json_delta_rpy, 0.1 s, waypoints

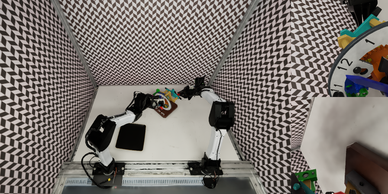R 522 -213 124, 44 63 -64, -46 -45 -77, 16. L 418 -19 216, 67 -72 -19, -48 -22 -85, 0. Camera -120 56 881, 63 1 -78, 0 -100 -2

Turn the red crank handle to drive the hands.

{"right": {"position": {"x": -0.3, "y": -0.3, "z": 0.0}, "rotation": {"roll": -0.1, "pitch": 0.1, "yaw": 0.0}, "grip": 0.00}, "left": {"position": {"x": 1.5, "y": -6.5, "z": -3.9}, "rotation": {"roll": 0.3, "pitch": 0.8, "yaw": 0.3}}}
